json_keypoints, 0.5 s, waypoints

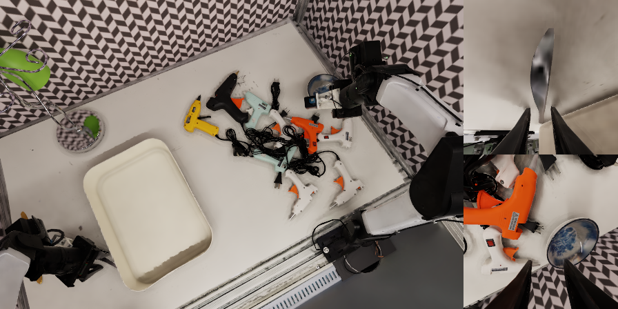R 345 -436 81, 27 -10 -96, 90 -33 29, 46. L 248 347 15, -22 -25 -94, 63 -78 6, 29. Camera 146 5 750, 28 -14 -95, -45 -90 0
{"right": {"points": [311.8, -423.9, 196.2, 314.9, -425.4, 71.8, 374.3, -446.9, 91.1]}, "left": {"points": [274.9, 377.3, 128.2, 263.6, 328.3, 16.5, 232.6, 366.6, 13.7]}}

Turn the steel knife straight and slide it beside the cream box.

{"right": {"points": [310.6, -423.8, 195.8, 313.9, -425.4, 71.4, 373.1, -447.2, 90.8]}, "left": {"points": [274.7, 379.4, 132.9, 252.3, 340.9, 21.0, 239.6, 356.3, 20.0]}}
